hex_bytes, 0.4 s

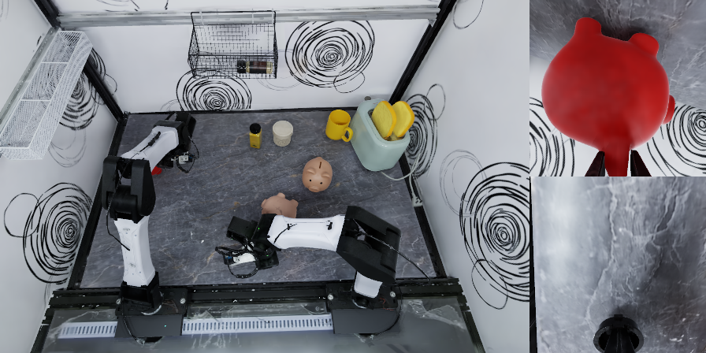R -12 881 228, -6 100 2, -24 -3 97, 1. L -398 801 547, -77 62 15, 7 31 -95, 21. Camera 915, 0 86 51, 100 0 0

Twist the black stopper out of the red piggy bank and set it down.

7F880185F7FC7FA800FFF8358178288047F5804FFF
